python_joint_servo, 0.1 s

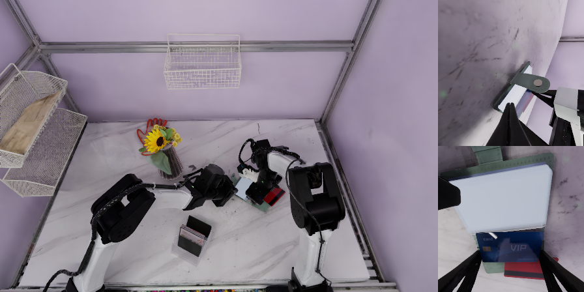R joints 11 112 74 -50 -1 -37, 346 -229 22, 1 3 -100, 74 -67 -1, 85. L joints -47 128 77 10 9 -85, 361 -129 25, 39 -66 -65, 38 -53 76, 0. Camera -115 -65 882, 63 -1 -78, -2 -100 0
right.servo_j([0.189, 1.952, 1.284, -0.870, -0.024, -0.641])
right.gripper.move(0.085)
left.servo_j([-0.817, 2.241, 1.344, 0.175, 0.161, -1.484])
left.gripper.move(0.000)

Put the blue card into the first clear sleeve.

right.servo_j([0.200, 1.956, 1.287, -0.872, -0.018, -0.636])
right.gripper.move(0.081)
left.servo_j([-0.817, 2.246, 1.341, 0.158, 0.158, -1.481])
